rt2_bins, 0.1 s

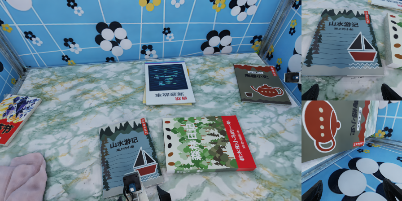R 458 -554 98, 73 -7 -68, 68 -4 73, 93. L 140 37 44, 80 10 -60, 17 -98 5, 93. Camera 21 3 542, 65 -2 -76, -7 -100 -3

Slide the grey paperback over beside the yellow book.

0 126 129 121 130 130 128 0 128 128 124 128 128 128 0
